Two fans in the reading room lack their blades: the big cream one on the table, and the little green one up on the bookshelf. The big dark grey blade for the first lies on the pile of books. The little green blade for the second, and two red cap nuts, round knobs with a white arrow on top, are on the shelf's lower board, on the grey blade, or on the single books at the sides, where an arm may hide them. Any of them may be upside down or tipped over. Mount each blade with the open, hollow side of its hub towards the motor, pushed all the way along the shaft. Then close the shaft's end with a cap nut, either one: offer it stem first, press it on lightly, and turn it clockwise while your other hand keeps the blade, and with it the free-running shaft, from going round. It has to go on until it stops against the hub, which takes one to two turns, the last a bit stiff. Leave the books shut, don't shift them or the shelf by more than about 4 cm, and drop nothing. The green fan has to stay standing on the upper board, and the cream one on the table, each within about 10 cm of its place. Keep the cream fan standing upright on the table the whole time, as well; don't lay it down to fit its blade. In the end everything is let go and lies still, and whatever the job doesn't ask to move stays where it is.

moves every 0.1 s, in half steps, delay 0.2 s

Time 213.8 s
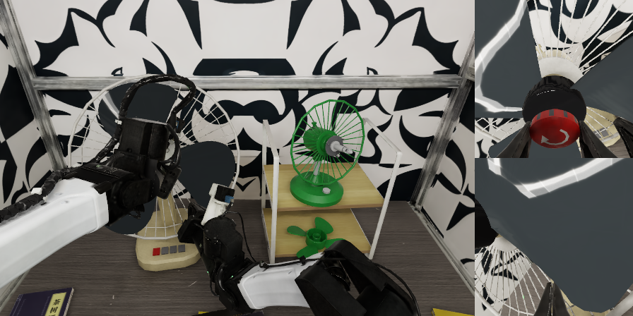C532 R474621397459495591577551538000 L456591393485541590568571480048

L502498502477564654500
L502498502477564654500
L502498502477562646500
L502498502480558637500
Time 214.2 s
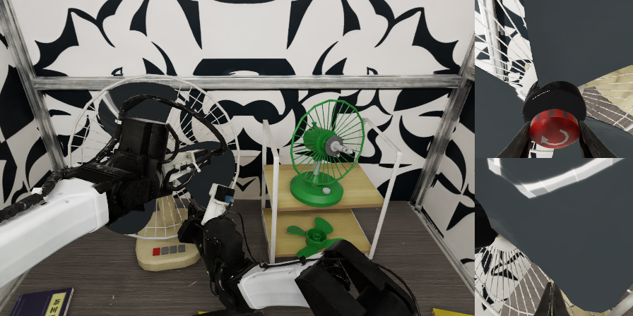C532 R474621397459495591577551538000 L456591393484540590503591460048

L502498500485540596500
L504500499491524558500
L504500499497512529500
L502500500500506512500
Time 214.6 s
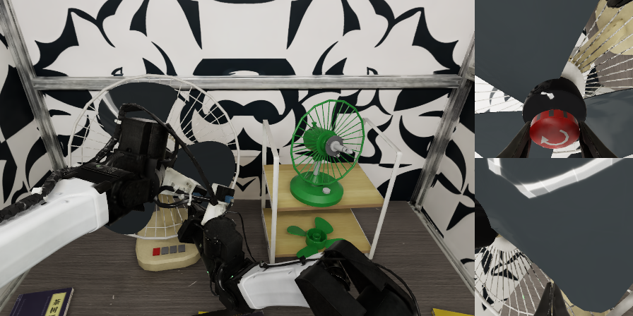C532 R474621397459495591577551538000 L456591393484540590447574458048

hold
hold
hold
hold
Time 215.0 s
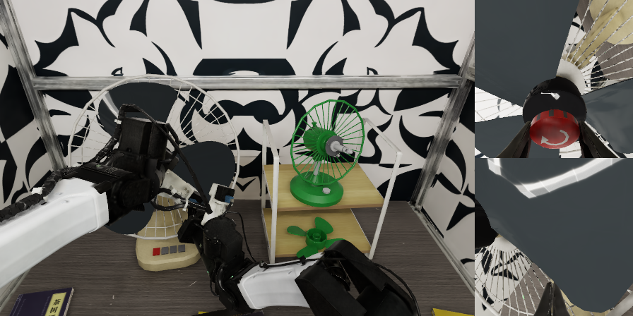C532 R474621397459495591577551538000 L456591393484540590441570459048

L502500500502498498535
L502500502502498498535
L502504500500498498522
L499510496
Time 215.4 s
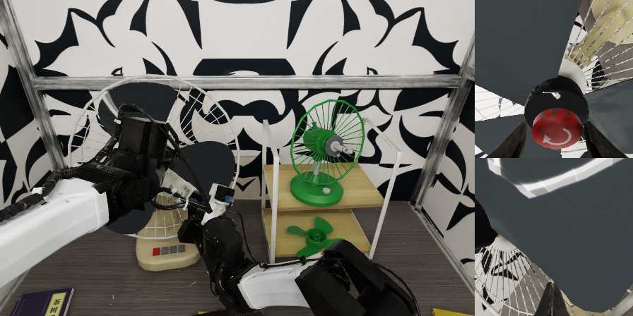C532 R474621397459495591577551538000 L456590394485538591442571461082

L499512496
L499512496
L499512496
L499512496
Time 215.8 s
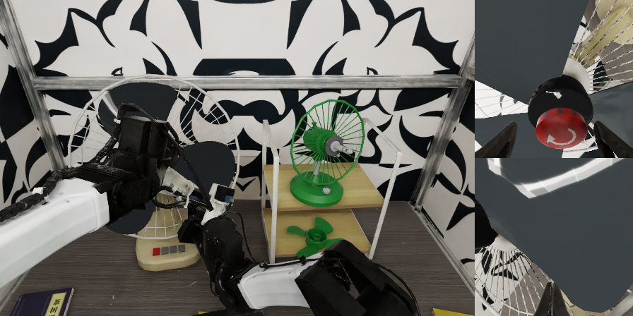C532 R474621397459495591577551538000 L457590394485538591443572461083

L497510496
L497508496
L497506496
L500504498
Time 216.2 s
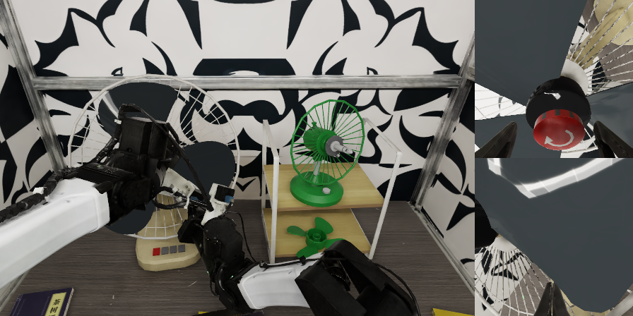C532 R474621397459495591577551538000 L456591394484539591443571460083

hold
hold
hold
L498500500509482458487
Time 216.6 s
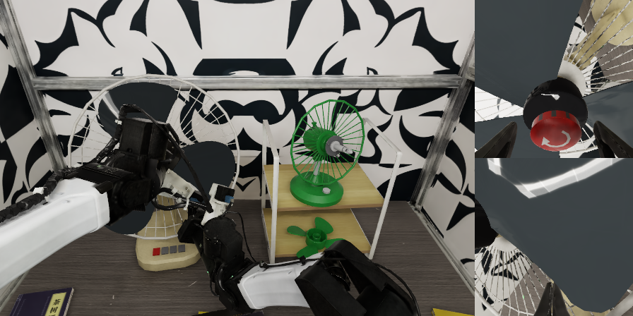C532 R474621397459495591577551538000 L456591394484540590443571459083

L498500500515464417487
L498498500521450381492
L498492500526442364500
L500492500528438353500
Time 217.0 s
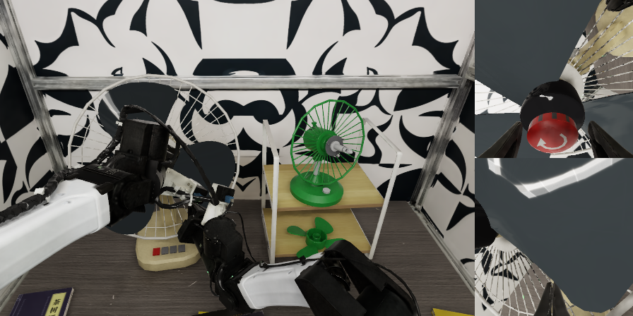C532 R474621397459495591577551538000 L456592393484540590469585457071

L500492500528436349500
L500492502529436347500
L500492502529436347500
L500494502529436345500
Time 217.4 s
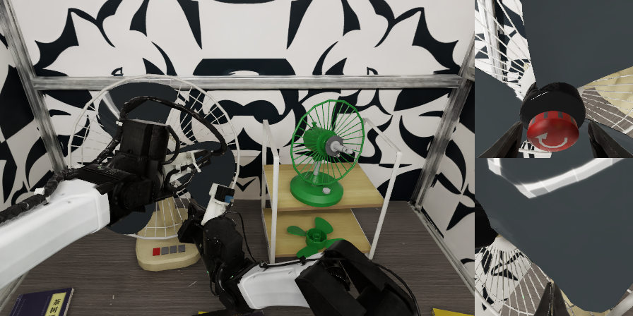C532 R474621397459495591577551538000 L456592393484540590543585470071

L500492502529436345500
L500492502529436345500
L500492502529436345500
L500492502529436345500
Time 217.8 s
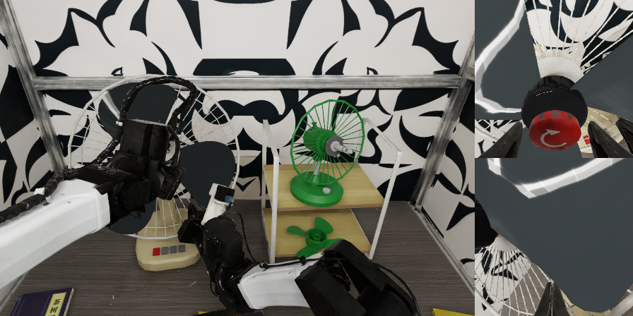C532 R474621397459495591577551538000 L456592393484540590597525505071

L500492502529436347500
L500492502529436347500
L500492502529436347500
L500492502529436347500
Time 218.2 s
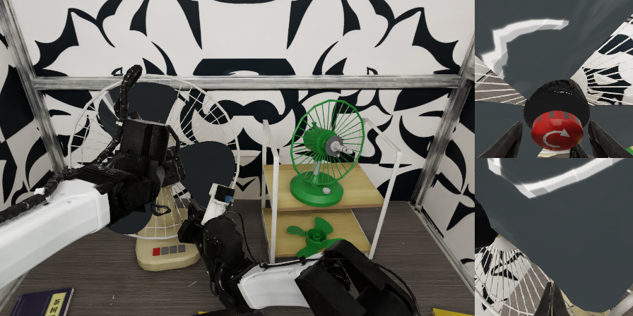C532 R474621397459495591577551538000 L456592393484540590587462532071

L500492502529436347500
L500492502530436349500
L500492502530438349500
L500492502522454391500
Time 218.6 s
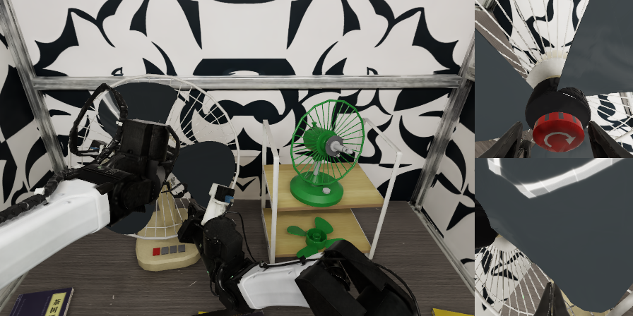C532 R474621397459495591577551538000 L456592394484540590525413543071

L500492502515472433500
L500490502509486466500
L500490502506494485500
L500490502505498493500
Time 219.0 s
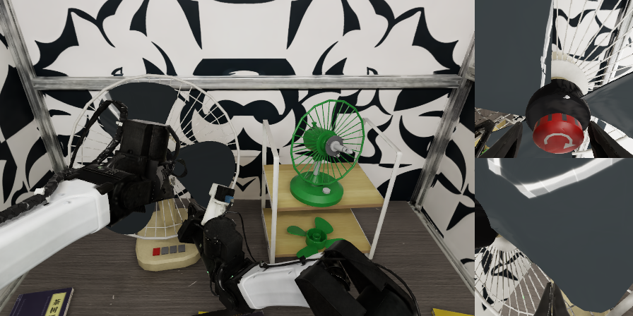C532 R474621397459495591577551538000 L456592393484540590477410536071

L500490502
L500490502
L500492502
L500492500
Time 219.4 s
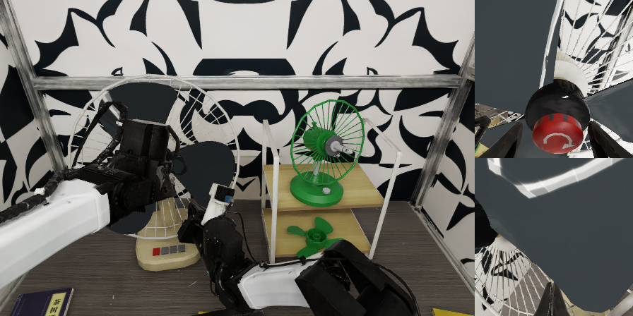C532 R474621397459495591577551538000 L456592394484540590473410535071

L500494500
hold
hold
hold
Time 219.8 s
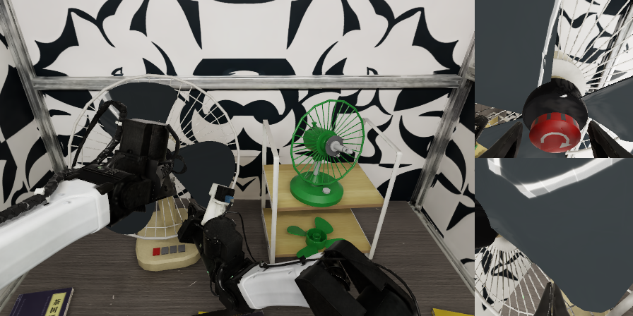C532 R474621397459495591577551538000 L456591394484539591473410534071

hold
L500498498500500502473
L501498496500500500473
L499498496500500500485
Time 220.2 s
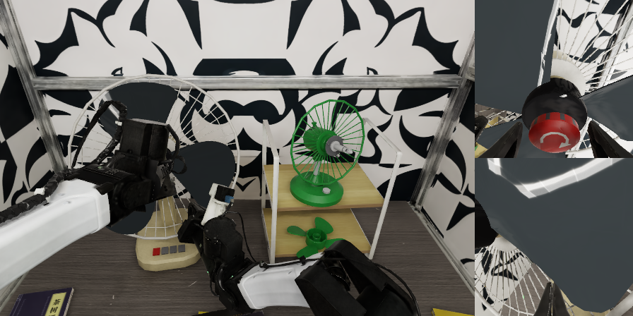C532 R474621397459495591577551538000 L456591394484539591474410534058

L500496498500498500494
L500498498493516544494
L500498498486534585495
L500498498479548621505
